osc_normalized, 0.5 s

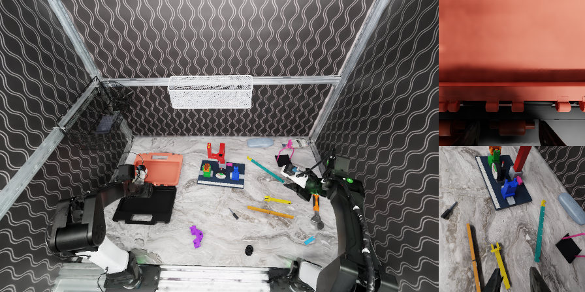R 298 -287 224, 52 54 -66, 84 -47 27, 29. L 356 360 31, 45 0 -89, -1 -100 -1, 60. Camera -82 -44 870, 66 4 -75, 3 -100 -3

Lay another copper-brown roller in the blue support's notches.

[0.000, 0.000, 0.000, 0.000, 0.000, 0.000, 0.40, -0.003, 0.001, 0.001, 0.000, 0.000, 0.000, -0.26]
